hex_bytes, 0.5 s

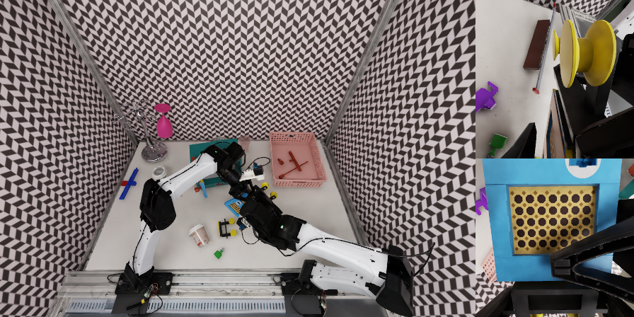R 86 666 370, 3 45 89, -64 -68 36, 83. L 48 696 379, 67 60 -43, -17 -45 -88, 38. Camera 878, -1 77 64, 100 1 0

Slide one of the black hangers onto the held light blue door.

8008008007F37FB8008F27FE7FD809800800800965
